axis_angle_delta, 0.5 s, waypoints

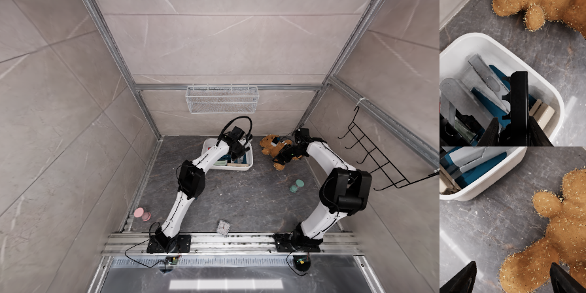R 424 -297 144, 35 33 -88, 72 -70 2, 79. L 465 -80 140, 34 -48 -81, -81 -58 1, 29. Camera -47 65 801, 64 0 -76, -1 -100 0

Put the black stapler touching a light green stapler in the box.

right position: -0.5 -1.0 -0.4; rotation: 0.70 0.71 -0.03 1.8; gripper: 8.0
left position: 0.8 -1.2 -0.3; rotation: 0.74 -0.20 -0.64 0.6; gripper: 0.0
